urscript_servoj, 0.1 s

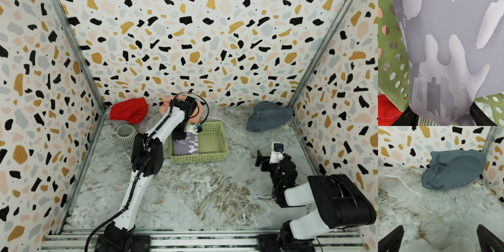R joints 2 88 10 64 8 -2, 354 -312 111, 96 -9 -25, -8 -99 7, 94. L joints -26 145 139 -78 -17 58, 478 121 84, 22 21 -95, -97 -8 -24, 56. Camera -131 72 881, 64 -2 -77, -1 -100 1
servoj([0.0412, 1.5380, 0.1741, 1.1099, 0.1391, -0.0365]) # right
rq_move(0) # right
servoj([-0.4607, 2.5302, 2.4283, -1.3607, -0.2958, 1.0147]) # left
rq_move(103) # left

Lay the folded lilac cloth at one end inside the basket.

servoj([-0.4482, 2.6003, 2.4506, -1.3356, -0.2989, 1.0376]) # left
rq_move(116) # left
